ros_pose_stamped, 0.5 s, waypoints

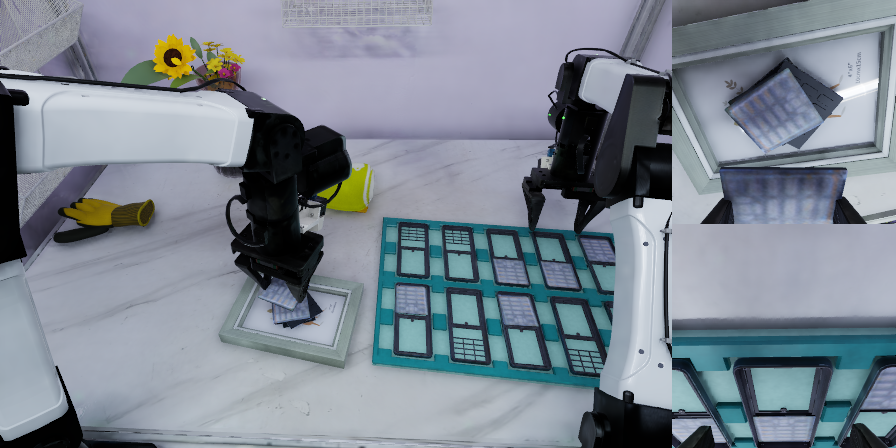R 403 -375 52, -29 3 -96, -10 -100 0, 69. L 221 69 93, -4 2 -100, -37 -93 -1, 51. Camera -148 -32 558, 73 5 -68, 5 -100 -2
right_pose: {position: {x: 0.4028, y: -0.3746, z: 0.0518}, orientation: {x: -0.988, y: 0.048, z: 0.148, w: 0.007}}
right_gripper: {position: 0.0687}
left_pose: {position: {x: 0.2207, y: 0.0693, z: 0.0933}, orientation: {x: -0.982, y: 0.188, z: 0.020, w: 0.007}}
left_gripper: {position: 0.0509}

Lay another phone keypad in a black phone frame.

right_pose: {position: {x: 0.4028, y: -0.3745, z: 0.0518}, orientation: {x: -0.988, y: 0.047, z: 0.146, w: 0.006}}
right_gripper: {position: 0.0698}
left_pose: {position: {x: 0.2211, y: 0.0668, z: 0.1051}, orientation: {x: -0.982, y: 0.187, z: 0.005, w: -0.006}}
left_gripper: {position: 0.0471}
